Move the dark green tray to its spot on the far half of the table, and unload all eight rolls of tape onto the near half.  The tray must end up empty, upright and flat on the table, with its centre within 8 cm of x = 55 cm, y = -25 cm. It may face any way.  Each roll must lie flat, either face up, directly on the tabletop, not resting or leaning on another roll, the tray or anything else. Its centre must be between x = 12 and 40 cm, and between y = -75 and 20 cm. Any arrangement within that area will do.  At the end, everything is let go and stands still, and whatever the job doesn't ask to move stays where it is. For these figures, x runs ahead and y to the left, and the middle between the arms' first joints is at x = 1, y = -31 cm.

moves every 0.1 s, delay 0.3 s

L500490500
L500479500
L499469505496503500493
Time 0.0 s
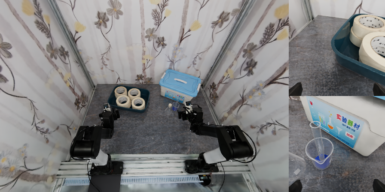C551 R579703381485546588598493520095 L429703378477538590597498525095

L498461512493506500493
L494475528483513500479
L490498537473518502483
L490520545463525502472
L494534545456530502480
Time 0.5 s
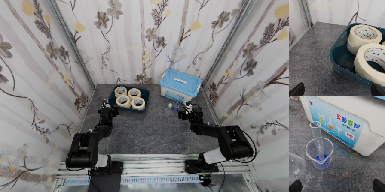C551 R579703381485546588598493520095 L428692382480538590597497522084

L497537540456531501486
L498534534459529500495
L501531518468523499500
L502528505475516498500
L504523488482510498500
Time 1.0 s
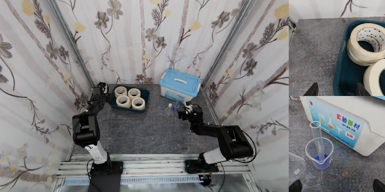C551 R579703381485546588598493520095 L420691409500567574600504497050

L503514486488506498500
L502508488492504498500
L500503493495502499500
L498501496497502499500
L498502497
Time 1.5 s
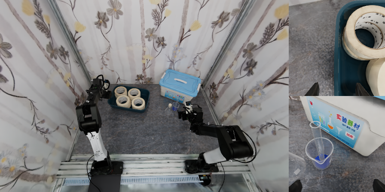C551 R579703381485546588598493520095 L420698414511582557598500481049

L498502497
L499503498
hold
hold
hold
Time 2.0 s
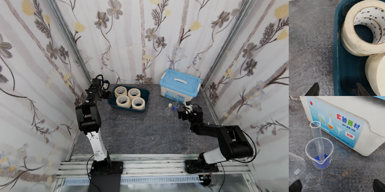C551 R579703381485546588598493520095 L420698413512583554598499479049

L500498501
hold
L501508506
L501517510
L502529517
L504536522
L504527521
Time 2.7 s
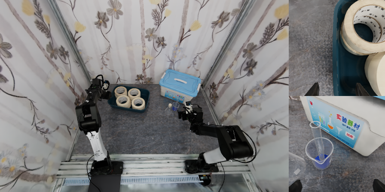C551 R579703381485546588598493520095 L420699413513584553598498479049

L503518519503499501500
L504510518504499501500
L504502516505499501500
L504500511504499501500
L504499507
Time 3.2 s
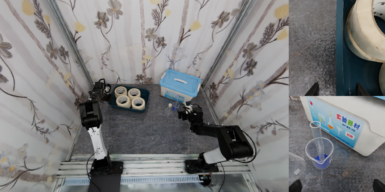C551 R579703381485546588598493520095 L419713417514585551598497479049

L504499505
L504499504
L504500504501499500460
L503500503501499500460
L502501502500499500472
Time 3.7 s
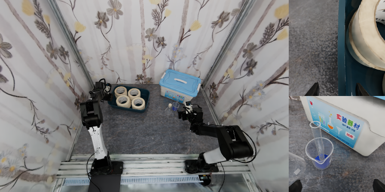C551 R579703381485546588598493520095 L419713420513584553598498478048

L497501501500499501491
L497501501501500502492
L498501501501501502492
L498501501
L499495500501500502492
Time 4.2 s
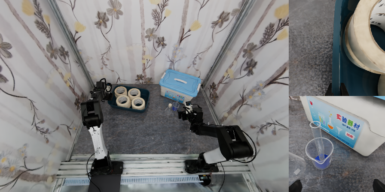C551 R579703381485546588598493520095 L421713421514583554598497480008

L500488500
L510483494500496502492
L521477489500493502492
L533479482500488502492
L543480476501486502492
L537480482502489502492
L536481485503489502492
L531481488504489502492
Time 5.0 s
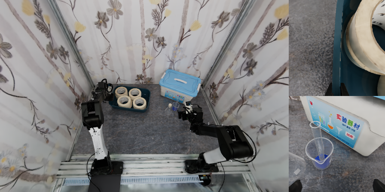C551 R579703381485546588598493520095 L425713417510584553599497487008

L527481487504489503492
L524484488504490503492
L520486490504492503492
L516487491504494503492
L513488493503495503492
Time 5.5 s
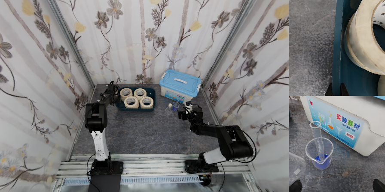C551 R579703381485546588598493520095 L438713411503585552600497500009

L511489493503496503492
L509489494503497503492
L508492494503498503492
L508494494502498503492
L510496493502499503492
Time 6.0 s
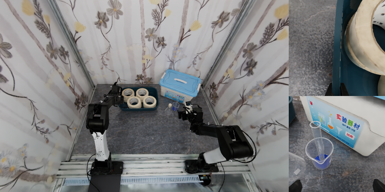C551 R579703381485546588598493520095 L443713409500585553600497505008

L510497493502499503492
L509496493502499503492
L509496494501499503492
L508497494501500503537
L508496494500500503537
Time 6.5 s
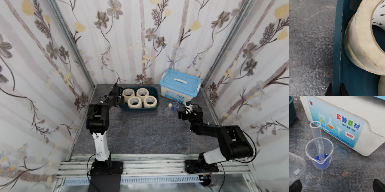C551 R579703381485546588598493520095 L444713409499584555600497507008

L506496493500500502526
L499495495
L495495496
L496492498
L497492499
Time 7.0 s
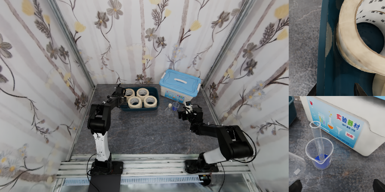C551 R579703381485546588598493520095 L448714408497583555600501505044

L497496498
L497500498
L499503498
L501503499
L502502499
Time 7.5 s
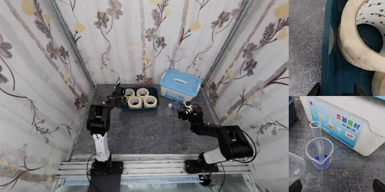C551 R579703381485546588598493520095 L447712407496583556600501506044

L502502500
L502501500
L501501500
hold
hold
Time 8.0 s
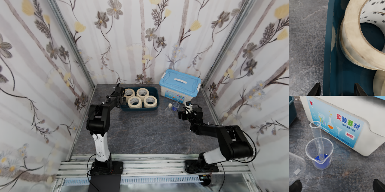C551 R579703381485546588598493520095 L447712407496583555600500506044

L501489500
L500477500499501500500
L506463498494505500508
L512447499491508500508
L532454489486513501514
L549474474478518502510
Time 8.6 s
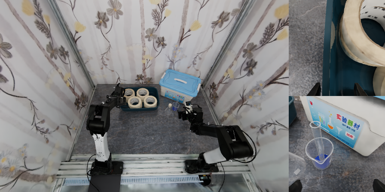C551 R579703381485546588598493520095 L447711406497585552600500506046

L550502464476516503505
L545521463478514503500
L522529471482508503500
L507524482488504503500
L499517493493502502500
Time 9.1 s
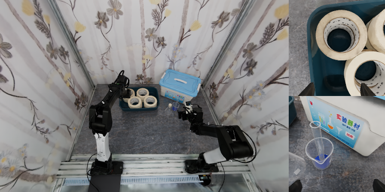C551 R579703381485546588598493520095 L461692405505590544600499492061

L500513497495502502500
L500512499496502502500
L500512499496502502500
L500509501497501502500
L501504501
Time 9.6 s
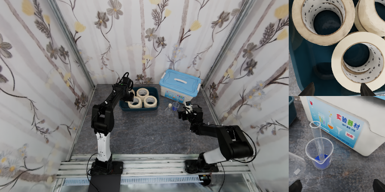C551 R579703381485546588598493520095 L465695399505594534599499488061

L501499502
L501497501
L501498501
hold
hold
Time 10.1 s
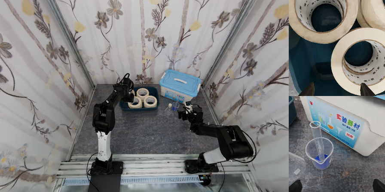C551 R579703381485546588598493520095 L464699399504595531599499487061

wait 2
L500507504
L501514508
L503526514
L504534520
L504531519
L504523518503500499500
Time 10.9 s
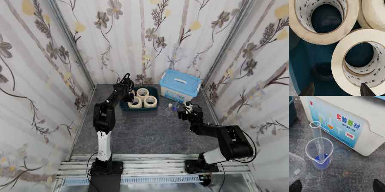C551 R579703381485546588598493520095 L464700400504595530599500487061

L504509513504500499500
L503501510504500499500
L502500507503500499500
L501500505
L501501504
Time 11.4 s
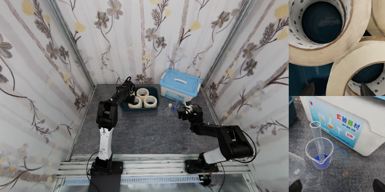C551 R579703381485546588598493520095 L465711404504596529599500487061

L501501504501500499460
L501501503501500499460
L501501502501500500460
L501502500500500500477
L500502499499500500478
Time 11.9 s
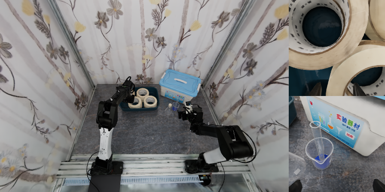C551 R579703381485546588598493520095 L466710406504595531599500487033

L499502499499500500479
L500502499499500500479
L500492497
L499482496
L499458494
L499435494
L496424481500501499490
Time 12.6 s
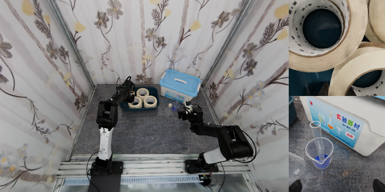C551 R579703381485546588598493520095 L466710406504595532599500487022

L492425465
L486450434497502500490
L481461416
L480471408501503499490
L481475414505503498490
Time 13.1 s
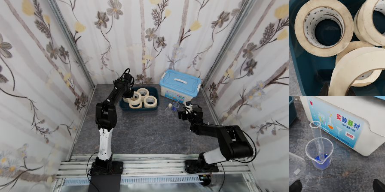C551 R579703381485546588598493520095 L465692403504595532599501487022

L483484422507503497490
L484492425507503497490
L485506429507503497490
L486518432506502497490
L488534440505502497490
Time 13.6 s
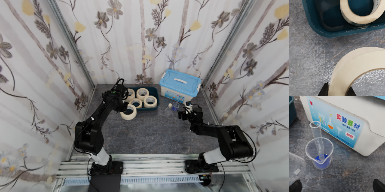C551 R579703381485546588598493520095 L456687365503596526599501485022

L489545447505502497490
L492549460506501497490
L494547470507501497490
L498536487508500497490
L501529499508500497490
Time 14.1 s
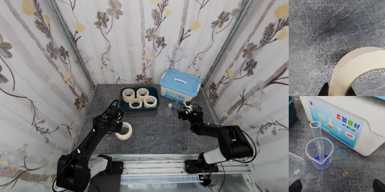C551 R579703381485546588598493520095 L450701335503597526598501482022

L503519508508500497490
L503514511508500497490
L503510510507500497490
L502509508506500497490
L502506507505500498524
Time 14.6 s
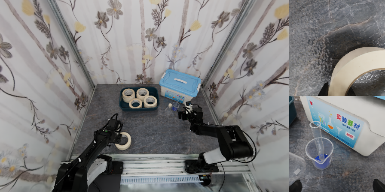C551 R579703381485546588598493520095 L448718327504596526598501481022

L502504506504499498524
L502502504504500498520
L501502501503500498500
L500502498
L500501498
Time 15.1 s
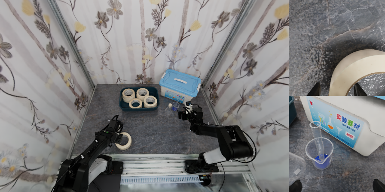C551 R579703381485546588598493520095 L449721329505595530598501481044

L500501498
L500501498
L499500498
hold
hold
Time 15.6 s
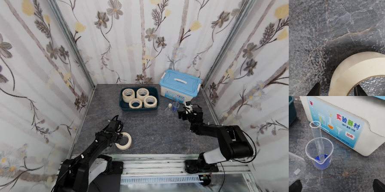C551 R579703381485546588598493520095 L449721329506595531598500481044

hold
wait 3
L500490500
L500478499
L501454501500499500500
L503433505501498500500
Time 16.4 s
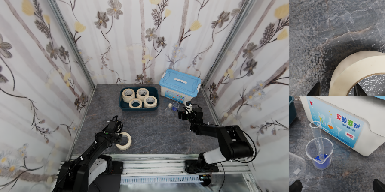C551 R579703381485546588598493520095 L449721329507594532598499481044

L514435518501497500505
L524448526499496501505
L537475541498494501506
L542492556499491501500
L546498568503488501506
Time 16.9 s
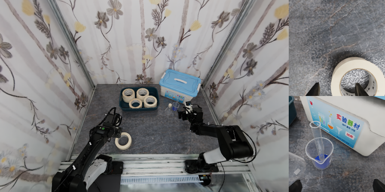C551 R579703381485546588598493520095 L452700335509592539598499481048

L550493578509487499505
L554489584513488498507
L555490584513488498505
L554493582511489499500
L554495580510489499500
